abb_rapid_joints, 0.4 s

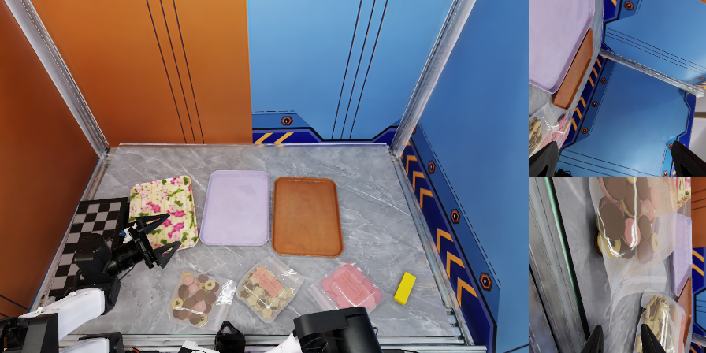R joints 102 110 59 -35 54 10, 71 39 41, 80 20 -57, 60 -11 79, 31. L joints 6 69 12 49 57 -104, 285 190 167, 62 -78 -7, 31 16 94, 94. Camera -128 -62 881, 64 0 -77, 0 -100 -1
T_ROB_R: MoveAbsJ [101.5,109.8,59.0,-35.0,54.5,9.6], vmax, fine, tool0;
T_ROB_R: g_MoveTo 30.7;
T_ROB_L: MoveAbsJ [5.6,68.6,12.2,48.9,56.9,-104.2], vmax, fine, tool0;
T_ROB_L: g_MoveTo 93.6;

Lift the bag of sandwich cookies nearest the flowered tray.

T_ROB_R: MoveAbsJ [98.5,111.0,57.5,-26.1,53.4,2.4], vmax, fine, tool0;
T_ROB_R: g_MoveTo 29.9;
